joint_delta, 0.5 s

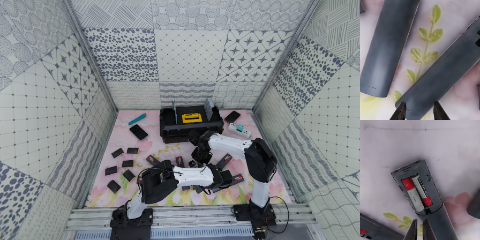R joints 42 111 79 -57 -2 78, 260 -57 50, -2 4 -100, -60 -80 -2, 5. L joints -77 118 85 -62 -23 -107, 148 -33 48, 33 16 -93, 50 -86 3, 30. Camera -112 91 877, 65 -4 -76, -4 -100 2

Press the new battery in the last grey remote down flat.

R501507498510517501499 L499518498508491498499
